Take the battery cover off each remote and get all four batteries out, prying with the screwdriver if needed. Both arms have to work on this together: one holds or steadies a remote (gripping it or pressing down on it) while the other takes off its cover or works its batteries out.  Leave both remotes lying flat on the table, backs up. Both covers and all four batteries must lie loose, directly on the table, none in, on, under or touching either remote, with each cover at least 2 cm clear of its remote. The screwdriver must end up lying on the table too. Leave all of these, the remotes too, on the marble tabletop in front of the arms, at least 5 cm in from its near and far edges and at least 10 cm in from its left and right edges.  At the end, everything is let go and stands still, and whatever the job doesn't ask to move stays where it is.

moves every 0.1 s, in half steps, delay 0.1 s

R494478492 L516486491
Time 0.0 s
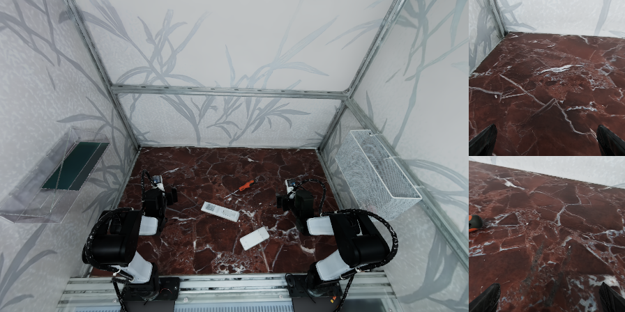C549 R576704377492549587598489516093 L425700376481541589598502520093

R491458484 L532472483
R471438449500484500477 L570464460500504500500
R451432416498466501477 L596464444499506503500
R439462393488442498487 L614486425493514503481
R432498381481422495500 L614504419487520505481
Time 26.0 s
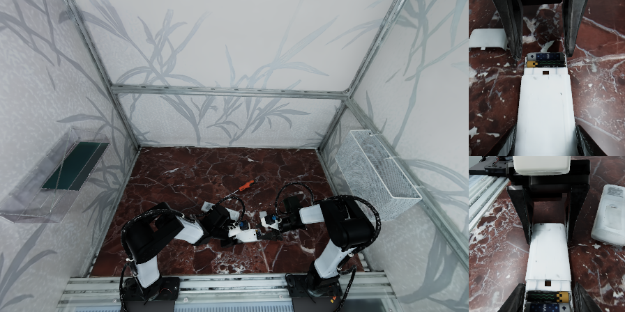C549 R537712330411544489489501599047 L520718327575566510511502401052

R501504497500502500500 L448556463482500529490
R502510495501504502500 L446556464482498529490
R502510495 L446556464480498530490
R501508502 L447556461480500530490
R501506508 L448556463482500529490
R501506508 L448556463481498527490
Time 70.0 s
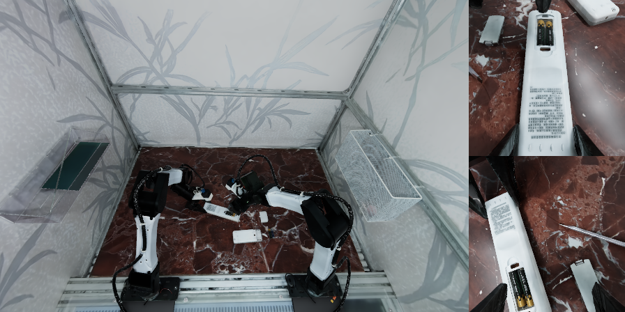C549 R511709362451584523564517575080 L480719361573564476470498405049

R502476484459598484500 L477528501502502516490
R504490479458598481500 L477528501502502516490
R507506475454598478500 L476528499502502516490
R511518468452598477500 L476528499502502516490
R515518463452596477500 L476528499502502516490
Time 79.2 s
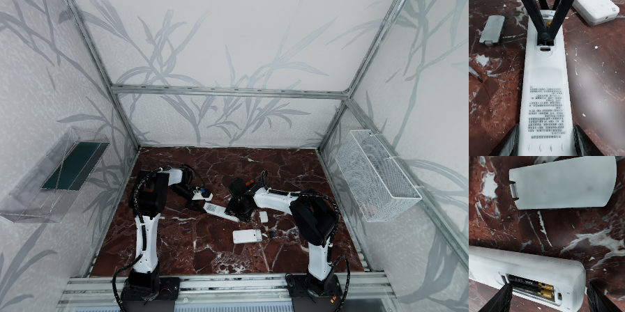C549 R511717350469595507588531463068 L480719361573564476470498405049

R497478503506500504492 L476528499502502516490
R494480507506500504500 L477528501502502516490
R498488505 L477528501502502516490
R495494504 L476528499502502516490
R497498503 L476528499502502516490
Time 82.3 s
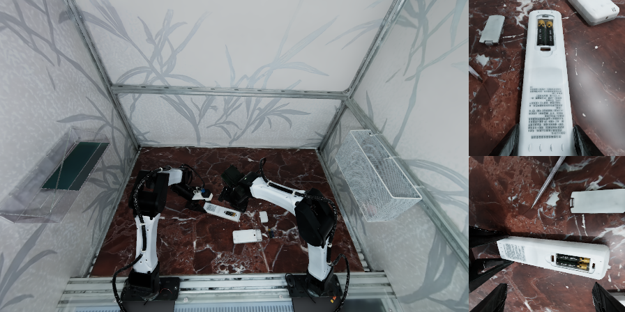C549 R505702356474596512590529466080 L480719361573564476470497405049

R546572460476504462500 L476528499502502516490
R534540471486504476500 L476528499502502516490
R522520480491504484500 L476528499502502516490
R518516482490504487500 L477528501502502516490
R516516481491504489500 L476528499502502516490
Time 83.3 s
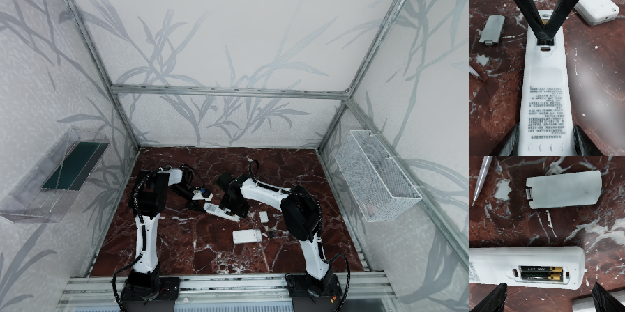C549 R510712351492600502592508463080 L480719361573564476470497405049

L476528499502502516490
L476528499502502516490
L477528501502502516490
R498506501 L476528499502502516490
R496514502 L476528499502502516490
R498514501 L477528501503502518490
R498518501 L477528501502502516490
R500518500 L476528499502502516490
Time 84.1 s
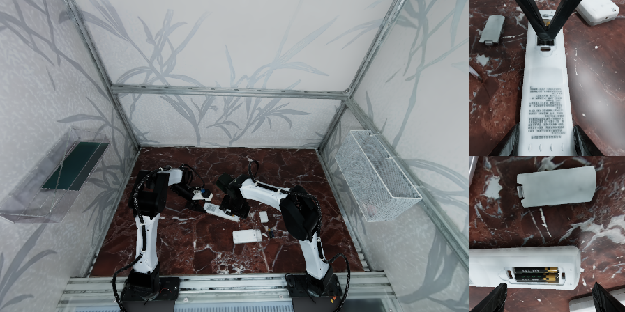C549 R511712351493600501592507462080 L480719361573564476470497405049

R500520500 L476528499502502516490
R501520497 L477528501502502516490
R503520497 L476528499502502516490
R505520496 L476528499502502516490
R505520496 L477528501502502516490
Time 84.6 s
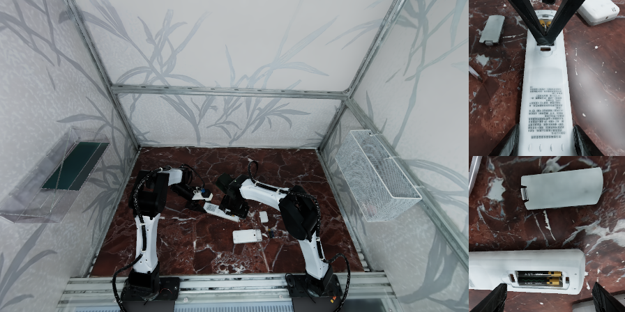C549 R510713352493600502592508462080 L480719361573564476470497405049

R504522494 L476528499502502516490
R504524494 L476528499502502516490
R506528493 L477528501502502516490
R506524493 L476528499502502516490
R505520496 L476528499502502516490
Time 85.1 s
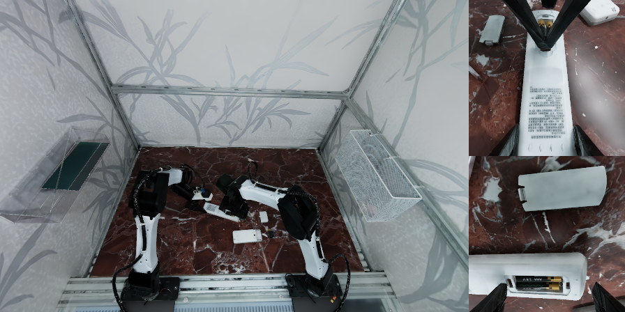C549 R510715351493600502592507462080 L480719361573564476470497405049

R503516497 L476528499502502516490
R503514497 L476528499502502516490
R505514496 L476528499502502516490
R505512496 L476528499502502516490
R505512496 L477528501502502516490
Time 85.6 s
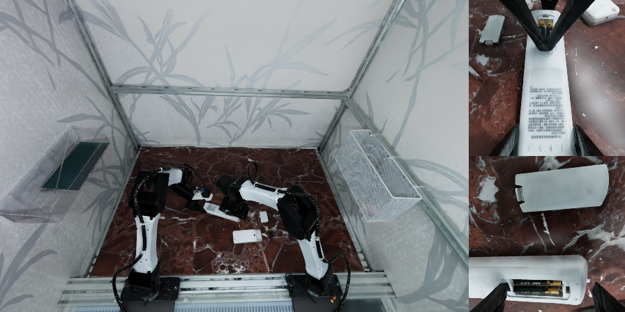C549 R510716351493600502592507462080 L480719361573564476470497405049

R503508497 L477528501502502516490
R503508497 L477528501502502516490
R503508497 L476528499502502516490
R503508497 L476528499502502516490
R506510493 L476528499502502516490
R508514493497500497500 L476528499502502516490
R511518491495500493500 L476528499502502516490
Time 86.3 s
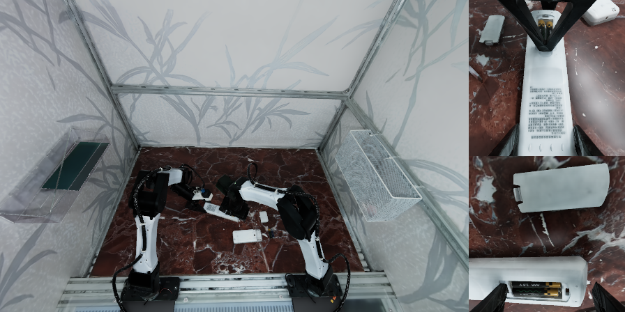C549 R510716351493600502592508462080 L480719361573564476470497405049

R514522488493500492500 L476528499502502516490
R515520489493500492500 L476528499502502516490
R513520490494500492500 L476528499502502516490
R511520491495500493500 L476528499502502516490
R511520491495500493500 L476528499502502516490
R511520491495500493500 L476528499502502516490
R511520491495500493500 L477528501502502516490
R511520491495500493500 L476528499502502516490
R511520491495500493500 L476528499502502516490
R511520491495500493495 L476528499502502516490
R511520491495500493495 L476528499502502516490
R513520490494500492490 L476528499502502516490
R515520489494500492490 L476528499502502516490
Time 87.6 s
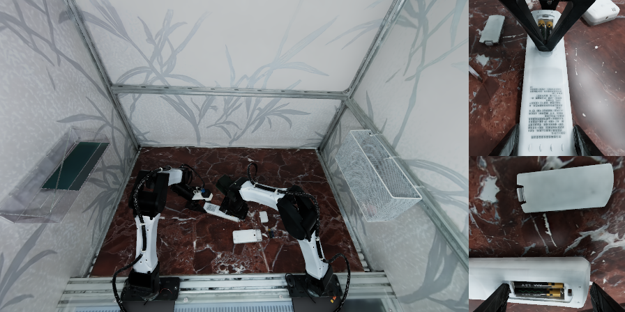C549 R510716352492600502592509462075 L480719361573564476470497405049

R517520489494500492490 L476528499502502516490
R515520489493500492490 L476528499502502516490
R513522488493500492490 L476528499502502516490
R511522489493500494491 L476528499502502516490
R511522491493500494495 L476528499502502516490
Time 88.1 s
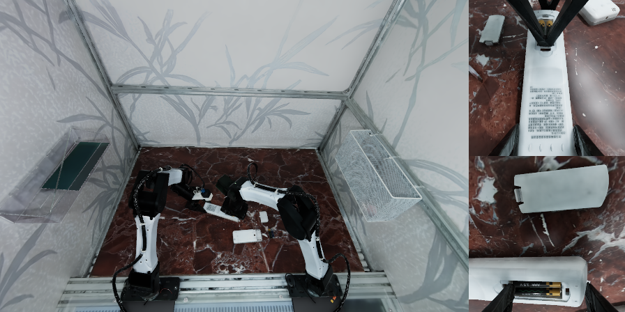C549 R510716351493600502592508462066 L480719361573564476470497405049

R511520491493500494495 L476528499502502516490
R513518490496500500495 L476528499502502516490
R513514490499500507505 L476528499502502516490
R515512489500500511500 L476528499502502516490
R511510489500500515500 L476528499502502516490
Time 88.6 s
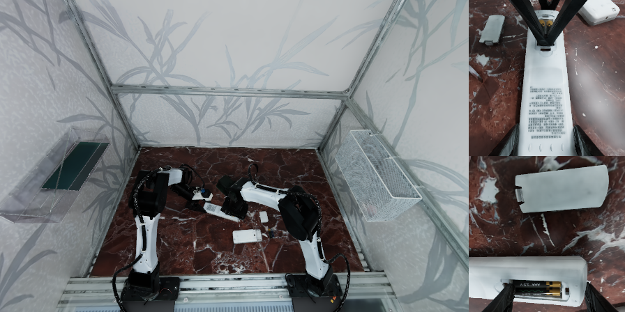C549 R510716351490599504592511462066 L480719361573564476470497405049

R511510489498500516500 L476528499502502516490
R509508490498500516500 L476528499502502516490
R507506491499498518500 L476528499502502516490
R506502493499498520500 L476528499502502516490
R504498494502500521500 L476528499502502516490
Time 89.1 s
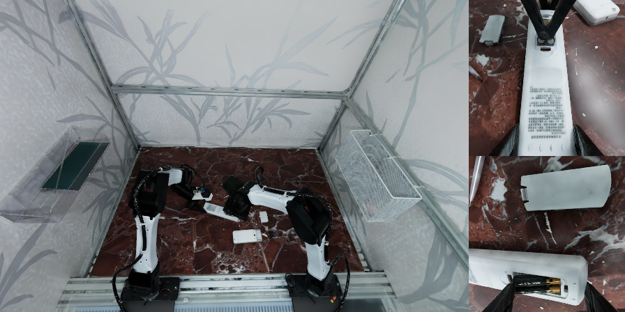C549 R510715351479597508590523463065 L480719361573564476470497405049

R501496497502500521500 L476528499502502516490
R502498495500500515500 L476528499502502516490
R503500497497500510500 L477528501502502516490
L476528499502502516490
R503502497 L476528499502502516490
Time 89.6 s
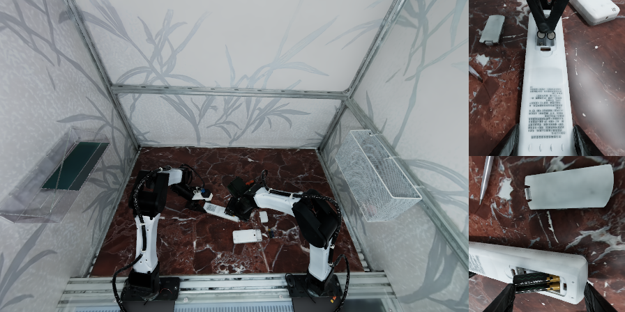C549 R511714351470595511588532464065 L480719361573564476470497405049

R503502497 L476528499502502516490
L476528499502502516490
L476528499502502516490
L476528499502502516490
R503502497497500503514 L476528499502502516490
R503502497497500503509 L476528499502502516490
L476528499502502516490
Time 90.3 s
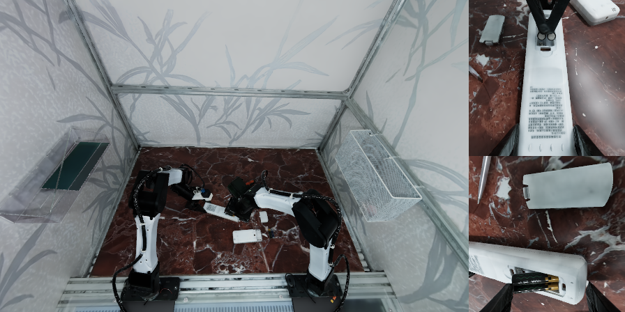C549 R511715350470595510588531464072 L480719361573564476470497405049

R495488509 L476528499502502516490
R491484510 L476528499502502516490
R491484510 L476528499502502516490
R490484508 L476528499502502516490
R489460511505500502500 L476528499502502516490
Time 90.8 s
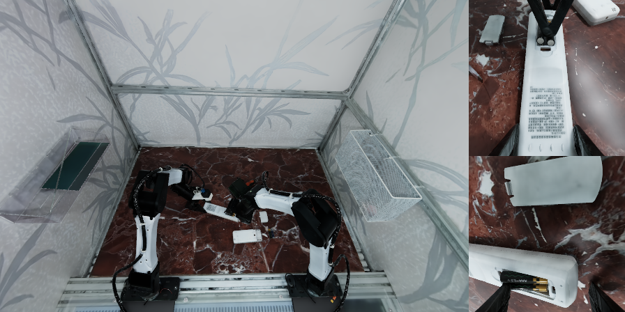C549 R512716350470595507588530463074 L480719361573564476470497405049

R487436512505498502500 L476528499502502516490
R484426513518474501500 L476528499502502516490
R485430506530448499500 L476528499502502516490
R490446502540426497495 L476528499502502516490
R487460501545412494495 L476528499502502516490
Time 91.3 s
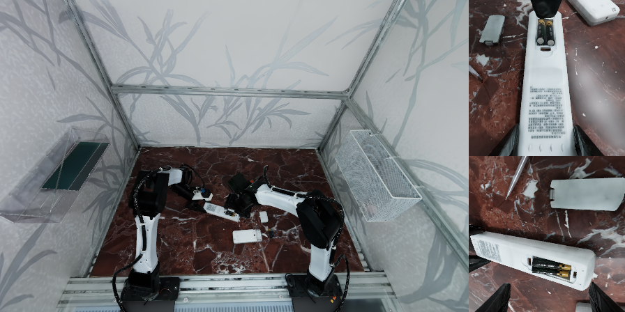C549 R509708353467594511591535476073 L480719361573564476470497405049

R484472502550404495490 L476528499502502516490
R482478503555400497490 L476528499502502516490
R482484503558398498490 L476528499502502516490
R482486503558398498490 L476528499502502516490
R479486506558396500490 L476528499502502516490
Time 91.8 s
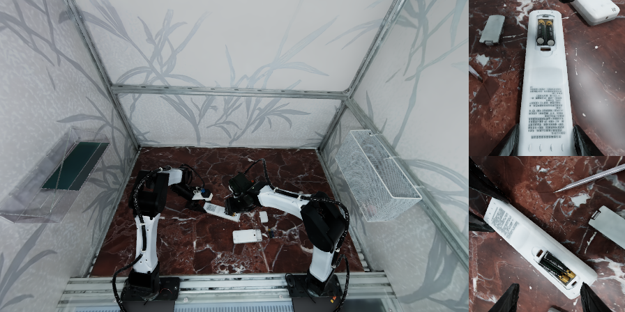C549 R508706353462591515588531535056 L480719361573564476470497405049

R475486508557396503490 L476528499502502516490
R476490505555402503490 L476528499502502516490
R479492506552408505490 L476528499502502516490
R483496505543424504490 L476528499502502516490
R484498504536438505494 L476528499502502516490
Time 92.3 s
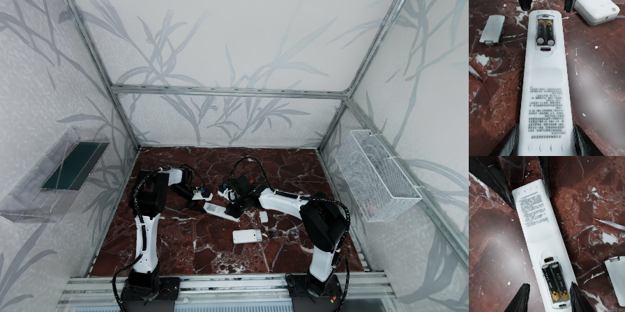C549 R505707354454587516553513584037 L480719361573564476470497405049

R486506502528454504500 L476528499502502516490
R490514497520464502500 L476528499502502516490
R493514499512476502500 L476528499502502516490
R495512498507484501500 L476528499502502516490
R497512497503490501500 L476528499502502516490
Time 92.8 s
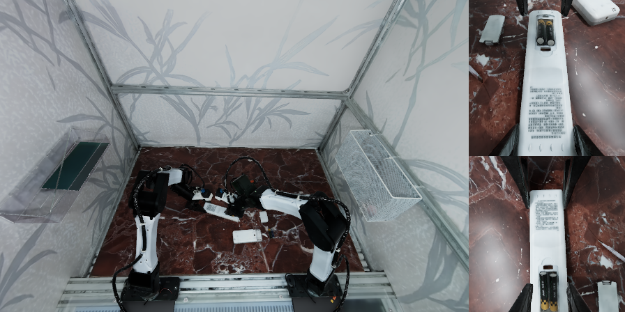C549 R504707355449584517532501595033 L480719361573564476470497405049

R496512495501494502500 L476528499502502516490
R498512494 L476528499502502516490
R498512494 L476528499502502516490
R500512494 L476528499502502516490
R498506496 L476528499502502516490
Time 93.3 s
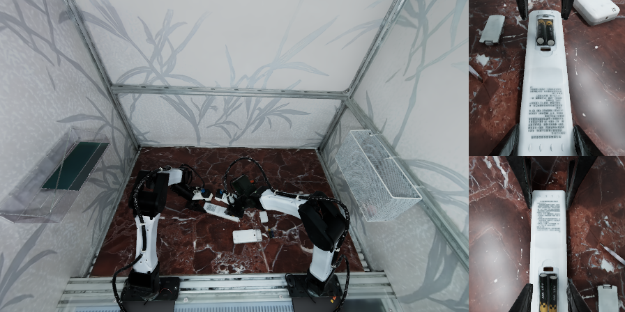C549 R504708355448584516529500596033 L480719361573564476470497405049

R499502498 L476528499502502516490
L476528499502502516490
L476528499502502516490
L476528499502502516490
L476528499502502516490
